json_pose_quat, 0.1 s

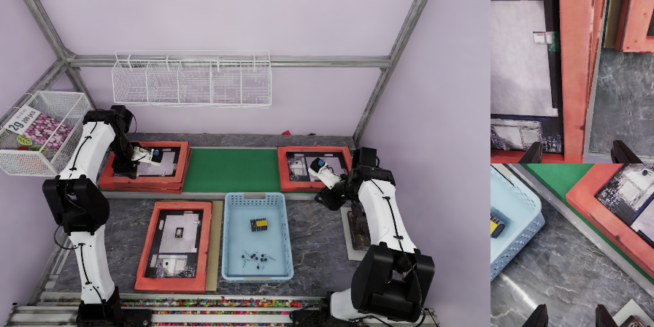R 331 -310 170, 39 32 -86, 67 -74 3, 35. L 443 322 154, 8 1 -100, -100 -2 -8, 56. Camera -108 -61 873, 63 0 -78, 0 -100 1
{"right": {"position": [0.331, -0.310, 0.170], "rotation": [0.083, -0.898, -0.353, -0.248], "gripper": 0.035}, "left": {"position": [0.443, 0.322, 0.154], "rotation": [0.028, -0.713, 0.700, -0.025], "gripper": 0.056}}

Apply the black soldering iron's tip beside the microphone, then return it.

{"right": {"position": [0.284, -0.369, 0.177], "rotation": [0.053, -0.918, -0.275, -0.282], "gripper": 0.036}, "left": {"gripper": 0.057}}
